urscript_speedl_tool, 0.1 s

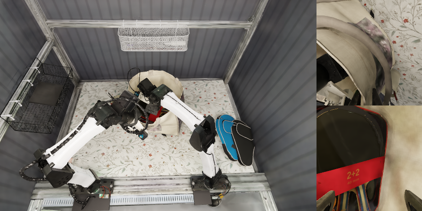R -10 765 556, 0 86 51, 34 -48 81, 94. L -95 686 404, 30 85 44, -73 50 -47, 13. Camera 970, 1 82 57, 100 -1 0

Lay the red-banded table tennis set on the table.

speedl(in_tool([0.001, -0.084, 0.081, 0.56, -0.14, 0.04]), a=5) # right
rq_move(2) # right
speedl(in_tool([0.000, 0.000, 0.000, 0.00, 0.00, 0.00]), a=5) # left
rq_move(255) # left
